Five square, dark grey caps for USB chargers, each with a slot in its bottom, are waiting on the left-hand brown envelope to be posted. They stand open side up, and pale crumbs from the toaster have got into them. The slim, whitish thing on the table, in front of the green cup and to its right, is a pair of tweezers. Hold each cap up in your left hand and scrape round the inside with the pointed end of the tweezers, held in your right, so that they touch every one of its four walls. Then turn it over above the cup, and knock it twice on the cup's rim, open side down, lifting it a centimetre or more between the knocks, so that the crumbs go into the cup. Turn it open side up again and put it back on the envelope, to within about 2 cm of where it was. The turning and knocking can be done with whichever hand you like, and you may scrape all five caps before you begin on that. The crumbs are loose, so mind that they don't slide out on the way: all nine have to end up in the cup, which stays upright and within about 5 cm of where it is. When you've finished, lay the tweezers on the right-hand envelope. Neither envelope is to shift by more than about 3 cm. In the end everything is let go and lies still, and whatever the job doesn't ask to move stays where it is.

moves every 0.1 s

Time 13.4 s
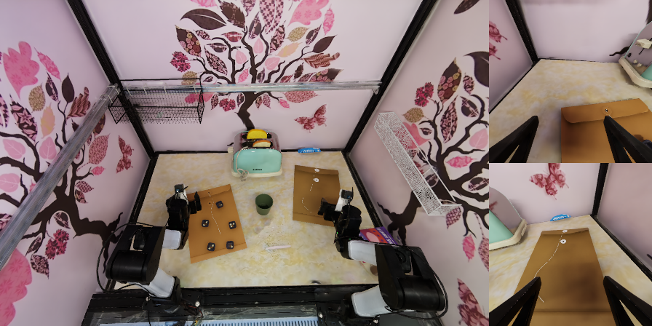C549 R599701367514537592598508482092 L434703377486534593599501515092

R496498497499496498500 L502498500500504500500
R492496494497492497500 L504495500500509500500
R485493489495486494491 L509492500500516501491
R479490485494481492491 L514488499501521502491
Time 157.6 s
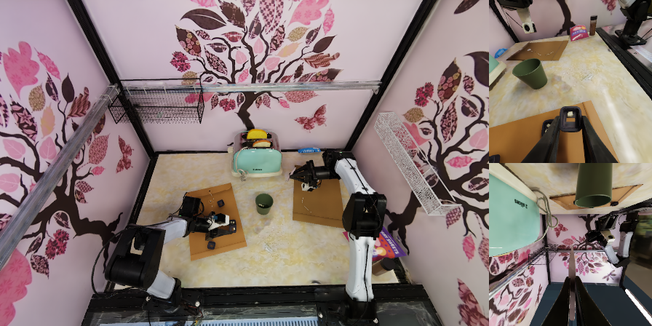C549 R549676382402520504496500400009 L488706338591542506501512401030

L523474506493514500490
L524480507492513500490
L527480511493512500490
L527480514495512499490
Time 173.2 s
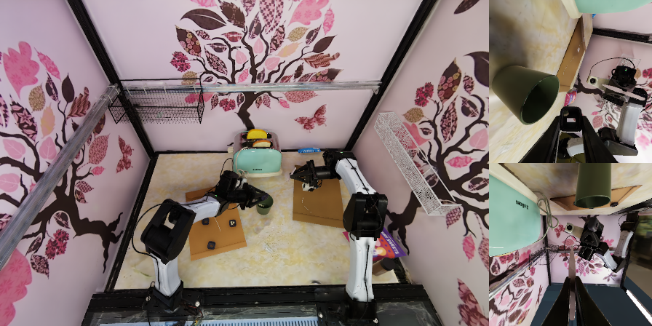C549 R549675382402521504496499400009 L521695370589539524528413541030

L500502501440481484490
L500503501458495486490
L501503501472508488490
L500508503478514489490
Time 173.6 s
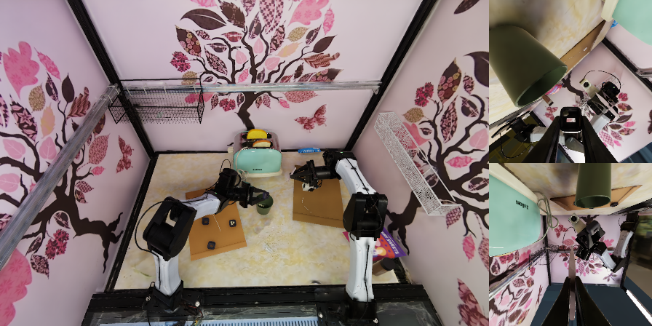C549 R549675382402521504496499400009 L522693371593534516512433573030

L499511500479517490490
L499512495479519490490
L499511492477519492490
L498511492475518493490
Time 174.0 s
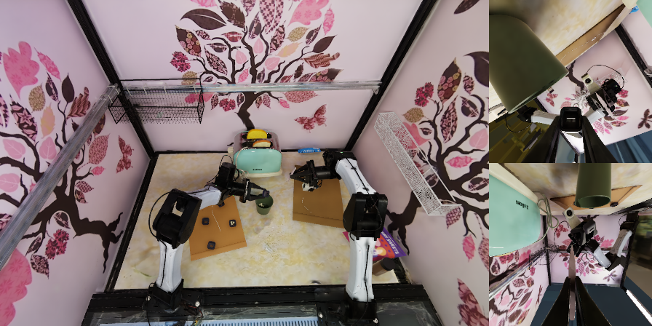C549 R549675382402521504496499400009 L523694373596527497518443580030

L497510492473515495490
L496512491472513496490
L496513485478512498490
L496513482484512498490
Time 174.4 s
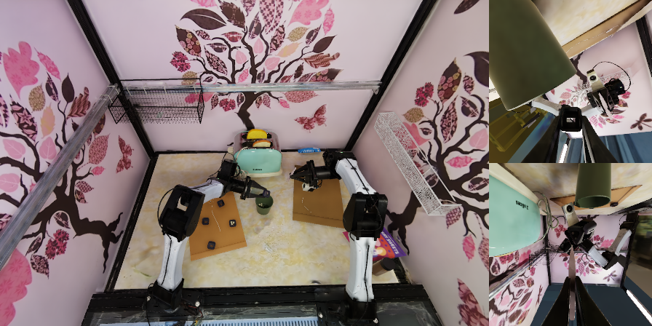C549 R549676382402521504496499400009 L523694372596521483525455586030

L497513478487512498490
L497512477488511498490
L498513478487510499490
L497513481487509499490
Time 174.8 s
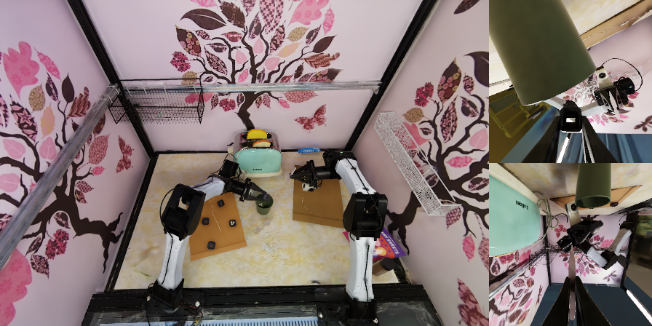C549 R549676382402521504496499400009 L523694368595520474532459585030

L498512483485507500490
L498511481482507501490
L499511480480506502490
L500510480479506502490
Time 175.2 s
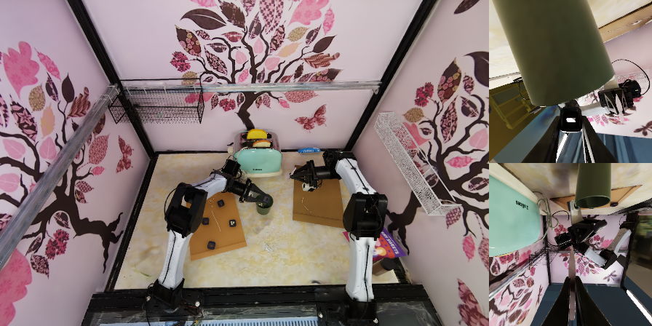C549 R549676382402521504496499400009 L523695366593519468536466587030

L499510481481505501490
L499509485484503501490
L498508489486502500490
L498507491488502499490
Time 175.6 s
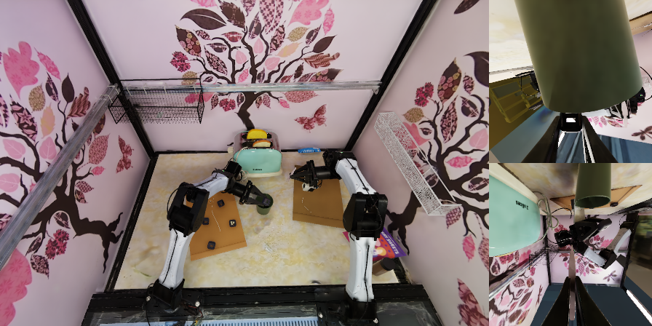C549 R549676382402521504496499400009 L522696364592519465539472588030

L499507492489502499490
L499507493490501499490
L499506494491501500490
L499503495493501500490
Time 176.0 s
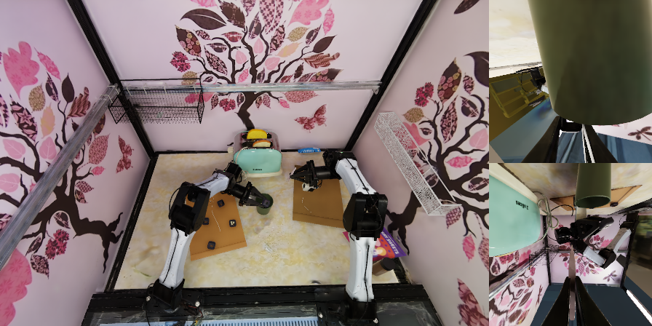C549 R549676382402521504496499400009 L522697362592516463540477589030

L500503497495500500490
L500501498
hold
L500497500
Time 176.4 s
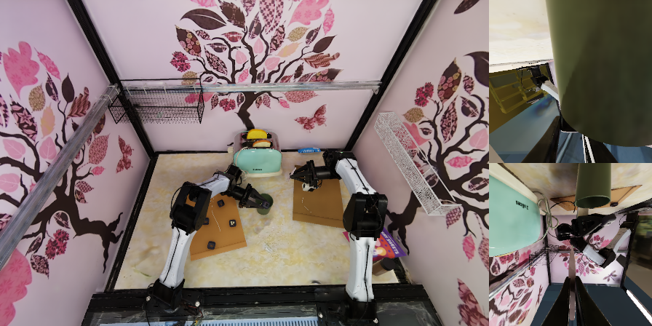C549 R549676382402521504496499400009 L522699362592514462540481590030

L500496501
L500496501
L500496500
L500496500
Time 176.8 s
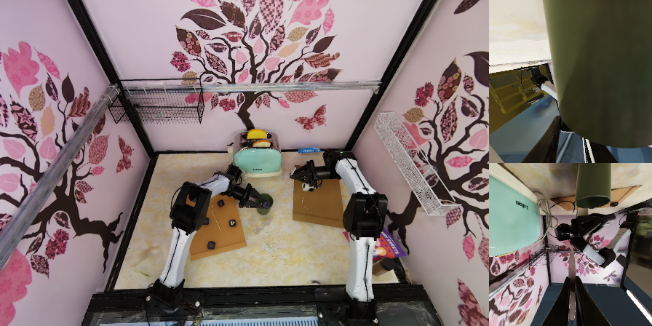C549 R549676382402521504496499400009 L522699362592514463540481590030

L500495500
L500494500
L500495500
L500497500
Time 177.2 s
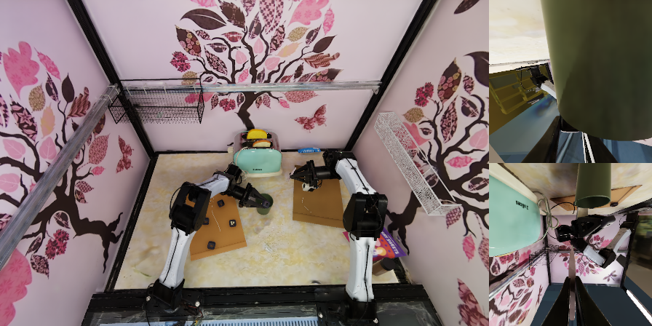C549 R549676382402521504496499400009 L522698362592514463540480590030

hold
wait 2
L500506500501500503490
L500510500502500505490
L499519502504499511490
